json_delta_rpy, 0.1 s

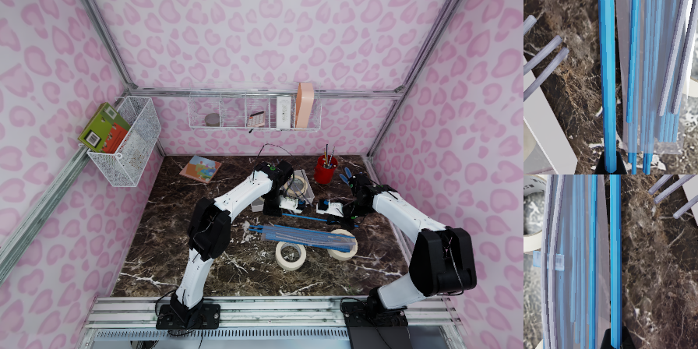R 289 -195 113, 8 49 -87, 99 -16 -1, 3. L 322 8 121, -3 -16 -99, -99 16 0, 1. Camera -104 70 871, 64 -1 -77, -1 -100 0

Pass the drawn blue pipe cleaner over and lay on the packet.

{"right": {"grip": 0.00}, "left": {"grip": 0.19}}
